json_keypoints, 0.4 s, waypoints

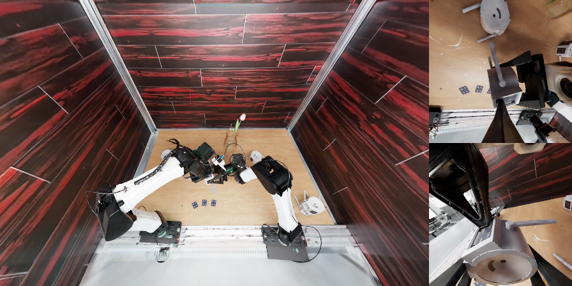R 241 77 122, -44 90 0, 83 41 -38, 72. L 226 90 174, 20 -22 -95, 38 -88 28, 0. Camera -58 26 795, 63 4 -78, 5 -100 -1
{"right": {"points": [293.7, -30.6, 122.2, 202.5, 58.2, 139.6, 278.5, 95.8, 104.5]}, "left": {"points": [201.6, 116.1, 288.9, 229.5, 81.1, 177.1, 222.0, 98.7, 171.5]}}

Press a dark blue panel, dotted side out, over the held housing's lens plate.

{"right": {"points": [293.2, -30.9, 115.9, 219.6, 66.8, 125.6, 261.5, 87.1, 105.0]}, "left": {"points": [204.8, 116.7, 284.9, 231.9, 80.8, 173.2, 224.6, 98.5, 167.5]}}
